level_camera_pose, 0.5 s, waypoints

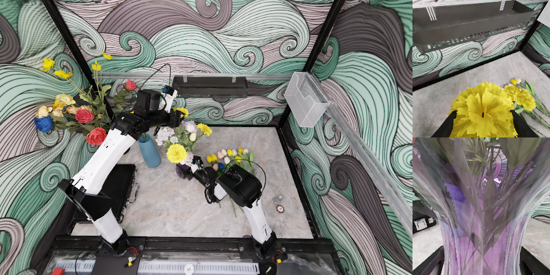R -114 759 499, -73 -4 68, 68 -1 73, 80. L -121 492 560, 46 49 74, 87 -9 -48, 56. Camera 886, 0 75 66, 100 0 0
R471690375427496568568499573080 L470623390546549574587491452056

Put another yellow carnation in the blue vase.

R471690375427496568568499573060 L455580362543508590590492457053
